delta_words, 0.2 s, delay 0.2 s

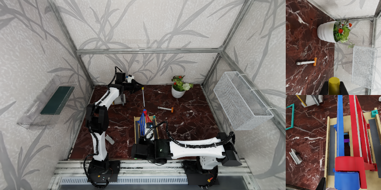R -3 691 246, -26 68 68, 96 27 10, 24. L -17 651 620, 87 37 33, 38 -92 3, 13. Camera 888, -1 77 64, 100 1 0

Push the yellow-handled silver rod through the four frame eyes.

R right 5 down 8 away 5 cw 1 tipright 1 close 1 L close 13
